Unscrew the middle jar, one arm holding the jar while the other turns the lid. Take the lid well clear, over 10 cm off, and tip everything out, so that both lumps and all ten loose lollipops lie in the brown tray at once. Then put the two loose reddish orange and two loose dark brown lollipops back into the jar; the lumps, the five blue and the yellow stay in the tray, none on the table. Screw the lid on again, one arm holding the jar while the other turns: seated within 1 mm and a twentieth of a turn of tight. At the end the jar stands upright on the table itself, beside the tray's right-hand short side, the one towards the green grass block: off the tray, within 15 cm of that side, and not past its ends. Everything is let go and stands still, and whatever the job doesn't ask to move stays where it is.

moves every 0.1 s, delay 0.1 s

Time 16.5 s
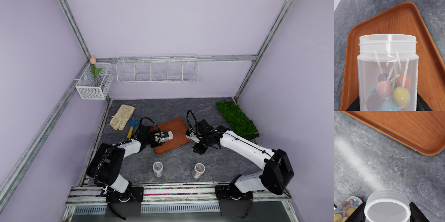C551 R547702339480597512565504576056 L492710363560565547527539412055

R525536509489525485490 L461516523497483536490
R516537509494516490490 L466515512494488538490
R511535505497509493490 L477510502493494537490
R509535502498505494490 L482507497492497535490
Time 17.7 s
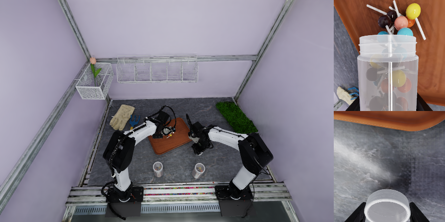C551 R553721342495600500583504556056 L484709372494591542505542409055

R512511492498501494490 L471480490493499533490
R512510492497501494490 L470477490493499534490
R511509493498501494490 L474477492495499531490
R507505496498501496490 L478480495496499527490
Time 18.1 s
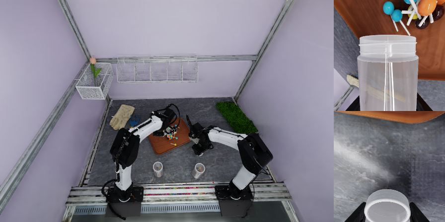C551 R554722341497600499583503556056 L481703372474589537495537407055

R504502498 L486486499498499519490
L493491502500499513490
L493494501501498509490
L492496499501498508490
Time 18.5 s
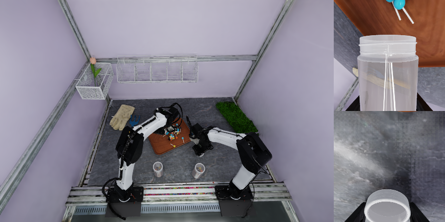C551 R555724341500600499583501555056 L481698373462585536488534407055

L490497498501498508490
L489497498501498508490
L490497499501498507490
L491497499501498507490
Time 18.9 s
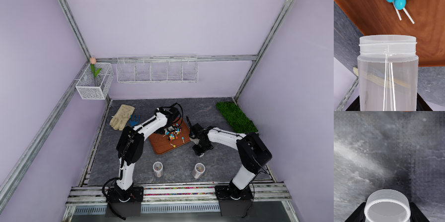C551 R555724341500600499583501555056 L481698373461585536487534407055

L492497499501498506490
L494498499501499504490
L496498499
L498499500
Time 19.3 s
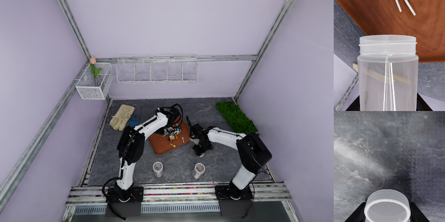C551 R555724340501600498583501555056 L479698373456582536487534407055

hold
hold
hold
R499499501501500501525
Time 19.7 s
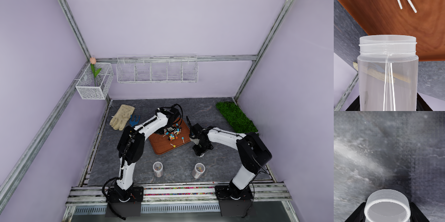C551 R556724340501600498583501555056 L479697373455582536487534407055

R499499501501500501525
R499499501501500501517
hold
hold
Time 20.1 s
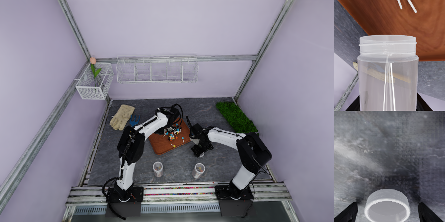C551 R556724340501600498583501555079 L479697373455582536487534407055

hold
L506502500499502494490
L512503501499505489490
R503494495498500499500 L517502499498508481490
R506489490496500497500 L521496498499510474490
R506478489495500497500 L525487497500512465490
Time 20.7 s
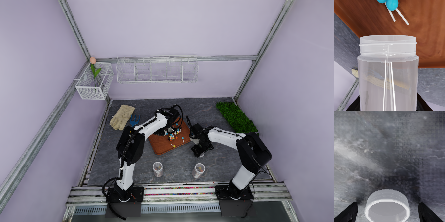C551 R555724341501600498583501555079 L481700372461585535486532406055

R504467492496501497500 L528482498501514459490
R493459504500501500500 L534481493502516452490
R486457511502502501500 L540480490503518447490
R476465520503502502500 L545481484504519444490
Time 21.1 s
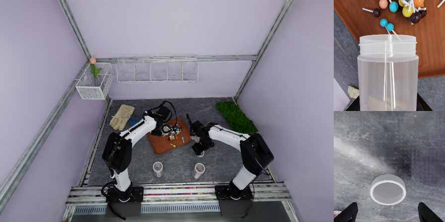C551 R555715341502600496584501554079 L484698368499594535491535407055

R469473525503503503500 L549480481505519443490
R459484530502502502500 L551479478506519443490
R453492533500502501500 L551478476507519444490
R449494535500501501500 L548476477507517447490
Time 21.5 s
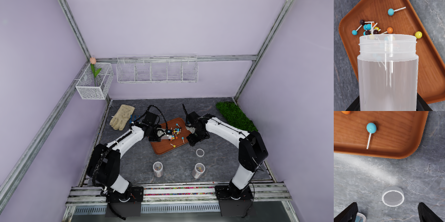C551 R544705352496600504585501552079 L492700358546583531498536407055

R448493537501501501500 L545475478507515450490
R452493534501501501500 L540474481507513456490
R457495530501501501500 L535475483507511461490
R465498522500500500500 L529477486506509468490
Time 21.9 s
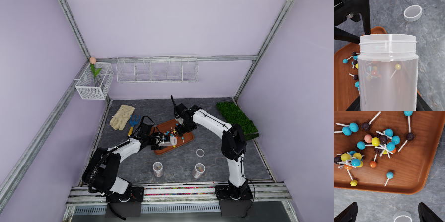C551 R527702367492599509586502551079 L501704349577559525505534406055

R470500517500500500500 L525483486505508474490
R475501513500500500500 L518495486501507483490
R479502511501499501500 L512504484498506490490
R487504504 L508500490500505494490
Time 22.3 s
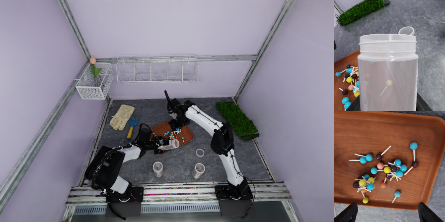C551 R517700376489599512586503551079 L505705344587544522508531405055

R493506499 L507494494501504495490
R495507496498499498500 L506490497503504495490
R495507496 L506491497503504495490
R495507497 L506491498503504495490
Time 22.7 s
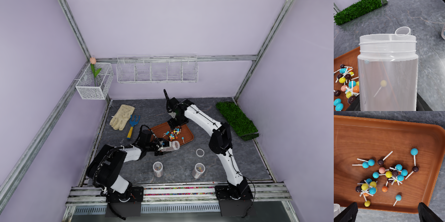C551 R516700377489599513586503551079 L506707342587544521508529405055

R495507497 L505491497503504495490
R495507497 L504493497502504496490
R497504498 L503496497501503497490
L502499498
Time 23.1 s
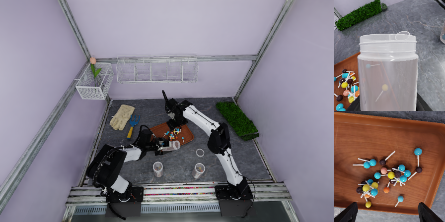C551 R514702376490599511585503552079 L507705342589540520506532405055

R501498501
R501499502
hold
hold
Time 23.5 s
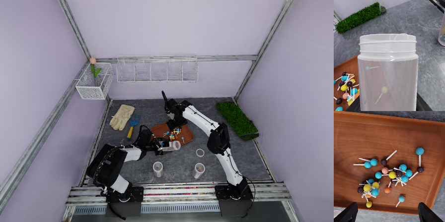C551 R514702376490599511585503552079 L508704342590539518506532405055

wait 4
R502501505501497500460
R504503509502493500460
R508508515503489499460
R512513521503486498481
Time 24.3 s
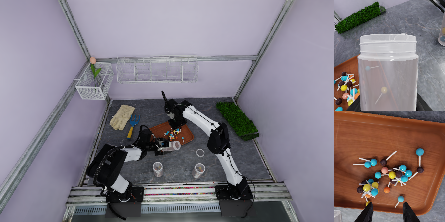C551 R514702376490599511584503554035 L508704342590539518506532405055

R519520526503485497490
R523526527502485496500
R522525524501487496500
R520524520500489497500
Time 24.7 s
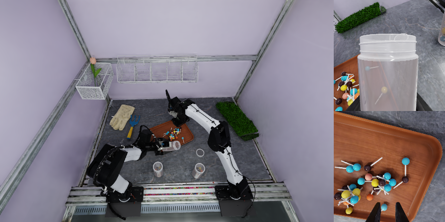C551 R520706384490599512578500563021 L508704342590539518506532405055

R514520513499493497500
R509515509499496498500
R504510504499497499500
R501505503
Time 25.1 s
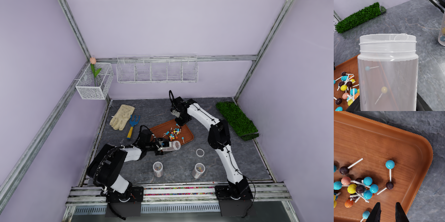C551 R526711388493599511575498566021 L508704342590539518506532405055

R499502502
R499501502
R499501502
R499501502
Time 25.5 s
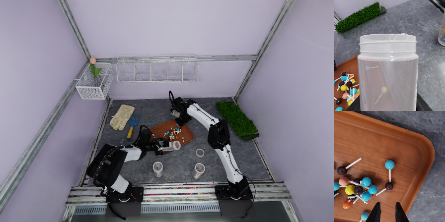C551 R526712388493599510575498566021 L508704342590539518506532405055

R499501502
R499501502
hold
hold
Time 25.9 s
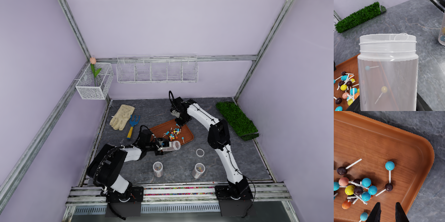C551 R526712388493599511574498568021 L507704342590539519506532405055

hold
hold
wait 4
R501505500500500500505
R502510501499500499505
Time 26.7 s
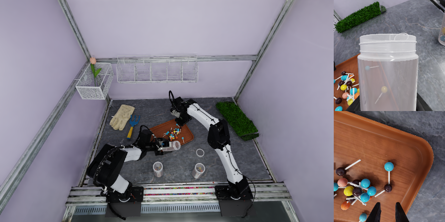C551 R526712389493599511574498568022 L507704342590539519506532405055

R502520501497500498500
R504530499495500497500
R503531499494500497500
R502525499496500497500
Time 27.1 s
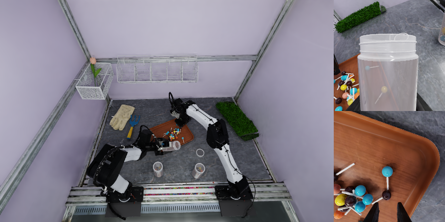C551 R526718389494599509574498568025 L507704342590539519506532405055

R500515500497500498500
R499507500
R499502500
R501503497
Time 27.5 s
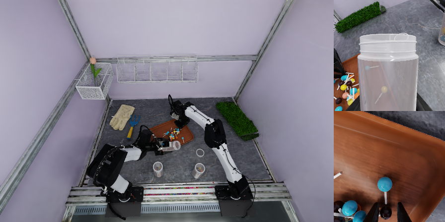C551 R526723390496600506574499567025 L507704342590539519506532405055

R501503496
R501503496
R501503496
R501503496
R501503496
R502503497
R502503497
R502502497
R501502497
R501502498
R501502498
R501502499
R501502499
R501502499
R501502499
R500502499
R500502498
R500502498
R501502499
R501502499499500500483
R501502499499500500483
R501502499500500499491
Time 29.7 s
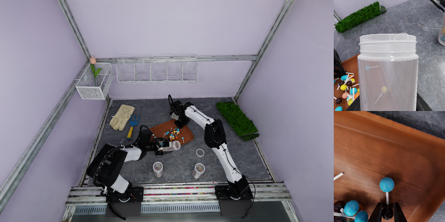C551 R525723390495600506574500567015 L507704342590539519506532405055

R501501500500500499495
R502501500500500499495
R502502501500500499495
R504496495498500498504
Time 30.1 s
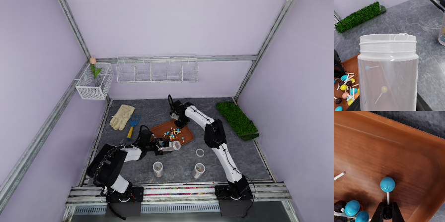C551 R525723390495600505574500568013 L507704342590539519506532405055

R507492490496500497500
R505480489495501499500
R502468488495502501500
R491453488498504509500
R481441488501507516500
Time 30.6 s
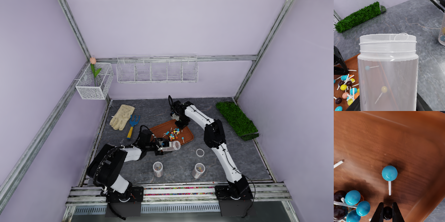C551 R527722387498600500574501567013 L507704342590539519506532405055

R476432475500511523500
R472417465500514529500
R470405454500516534500
R465401451500516538500
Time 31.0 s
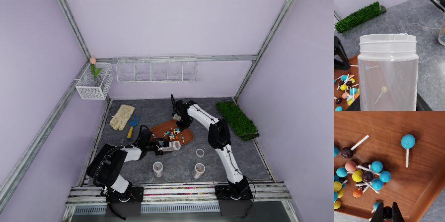C551 R527712376487599492580515558013 L507704342590539519506532405055

R465411447500515538500
R467422447499514537500
R472438450499512533500
R475446455499511530500
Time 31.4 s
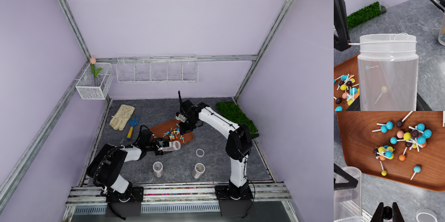C551 R523694357462592491581538544013 L507704342590539519506532405055

R477454465502509526500
R478459472503507523500
R477467483505504519500
R476475489506502516500
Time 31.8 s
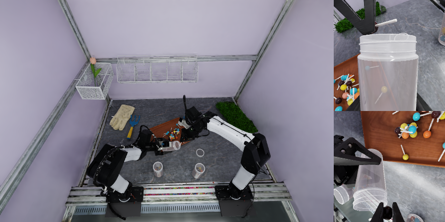C551 R521690344449585491579551534013 L507704342590539519506532405055

R478481494506500512500
R481484494505498510500
R484478498506498510500
R485475500506498510500 L500497502
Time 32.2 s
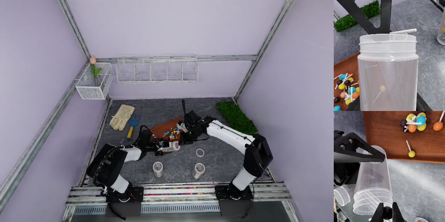C551 R519693341447584491579553532013 L507705341590540518506530405055

R485474500506498510500 L501496503
R486473500506498510500 L501496503
R486473500506498510500 L501496503
R485473500506498510500 L501496503
R486474500506498510500 L501496502
R486475500506498510500 L501497502
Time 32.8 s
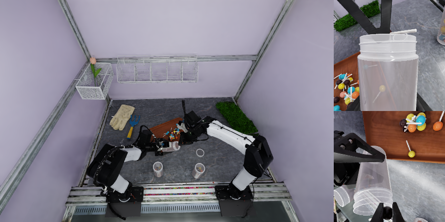C551 R519693341447584492579553532013 L507705341590540518505531405055

R486479500504497510500
R486483500503497509500 L499502501
R486486501503497508500 L499504500498498503490
R487487501502497508500 L499505500497498503490
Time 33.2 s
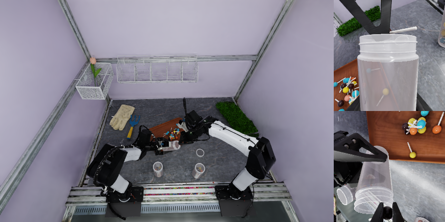C551 R519691341446584494578553533013 L508703342591537518505533406055

R488488500502497507500 L499505499497499503490
R488489500502497507500 L499506499497499503490
R488489500501497507500 L499506499497499503490
R489490500501497507500 L500506498497499503490
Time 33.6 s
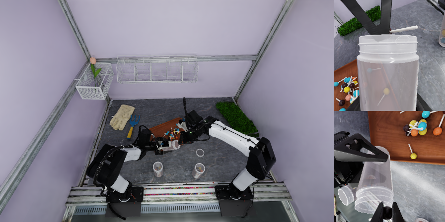C551 R519690341445584495578553533013 L507703342591537519506533406055

R489490499501497506500 L500506498497499503490
R489490499501497506500 L500506498497499503490
R489490500501497506500 L500506498497499503490
R489490500501497506500 L500506498497499503490
R489490500501497506500 L500506498497499503490
R489490499501497506500 L500506498497499503490
R489490500501497506500 L500506498497499503490
R489490500501497506500 L500506498497499503490
R489490500501497506500 L500506498497499503490
R494492499501496506500 L500506498497499503490
R500494498500495506500 L500506498497499503490
R505491497500496506500 L500506499498499503490
R510490495499497505500 L500506498497499503490
R510486496499498504500 L500506498497499503490
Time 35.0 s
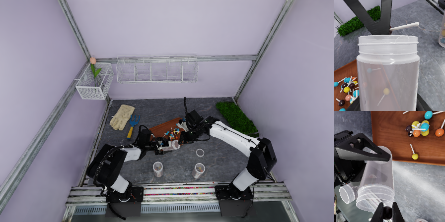C551 R517687340441580494574557536013 L508703342591537518506533406055

R519496500499502497500 L499503499
R522510503497504491500
R523516505496505489500
R523518506497505488500
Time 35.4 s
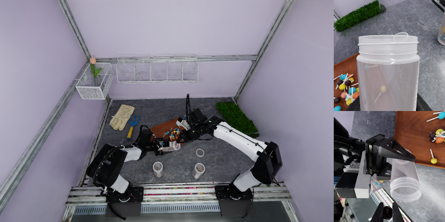C551 R515680338432573493565564541013 L507705342590540518506531405055

R523519507497505488500 L500498500
R523519507497505488500 L500498500
R523519507497505488500
R522519505497505488500
